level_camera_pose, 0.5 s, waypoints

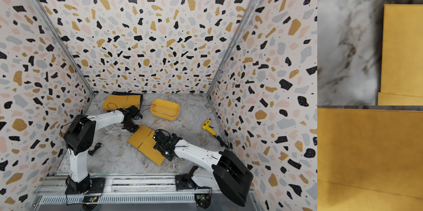R 39 748 235, -16 97 20, 81 24 -54, 81. L -173 779 390, 12 99 4, 82 -8 -56, 0. Camera 791, 1 77 64, 100 -2 0
R510687309484597520581524446081 L457695347512599504582492444000

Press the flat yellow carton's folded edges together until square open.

R505672313472592529578539451080 L457695345527596490578473444000
